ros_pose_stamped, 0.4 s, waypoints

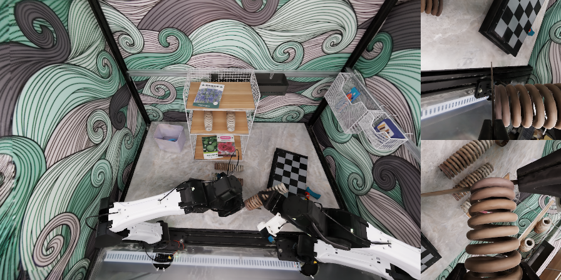R 133 -109 268, 60 51 -62, 13 70 70, 48. L 110 -26 240, 17 -64 -75, 25 -70 66, 3. Camera -101 60 897, 61 7 -79, 8 -100 -2
right_pose: {position: {x: 0.1330, y: -0.1086, z: 0.2675}, orientation: {x: 0.180, y: 0.881, z: 0.344, w: 0.269}}
right_gripper: {position: 0.0476}
left_pose: {position: {x: 0.1096, y: -0.0264, z: 0.2401}, orientation: {x: 0.923, y: 0.150, z: 0.032, w: 0.354}}
left_gripper: {position: 0.0025}

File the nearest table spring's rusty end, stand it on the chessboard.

right_pose: {position: {x: 0.1317, y: -0.1060, z: 0.2676}, orientation: {x: 0.175, y: 0.885, z: 0.343, w: 0.261}}
right_gripper: {position: 0.0222}
left_pose: {position: {x: 0.0965, y: 0.0128, z: 0.2799}, orientation: {x: 0.919, y: 0.152, z: 0.036, w: 0.363}}
left_gripper: {position: 0.0000}
